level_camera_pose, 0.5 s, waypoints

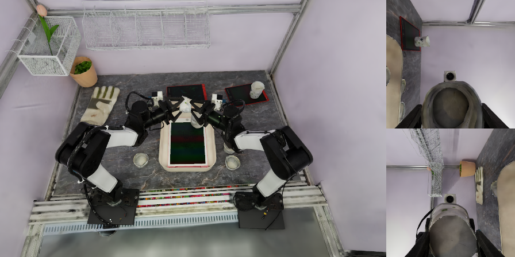R 15 701 511, -83 1 56, 1 100 -1, 56. L -35 698 517, 85 2 53, 1 -100 3, 61. Camera 916, 2 87 50, 100 -2 0
R504675378417501556501600499056 L491675379585502553501400503061

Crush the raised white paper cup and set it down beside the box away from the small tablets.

R502676377415501553501600499046 L493675378587502548501400502058
